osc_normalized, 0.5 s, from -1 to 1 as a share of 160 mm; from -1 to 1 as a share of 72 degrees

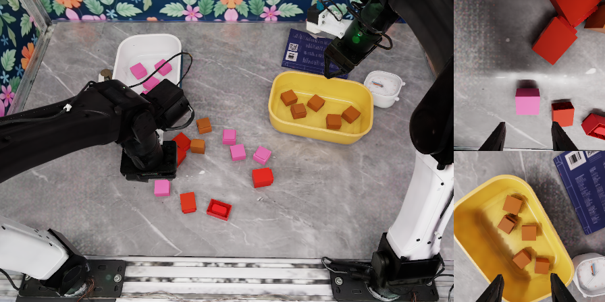R 420 -235 159, 14 18 -97, 72 -69 -2, 49. L 196 148 70, 0 -1 -100, 6 -100 1, 49. Camera -90 -6 701, 48 1 -88, 1 -100 -1

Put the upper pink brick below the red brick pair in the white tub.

[0.001, -0.003, -0.001, -0.001, 0.000, 0.000, -0.06, 0.012, -0.007, -0.036, 0.000, -0.002, 0.000, -0.06]
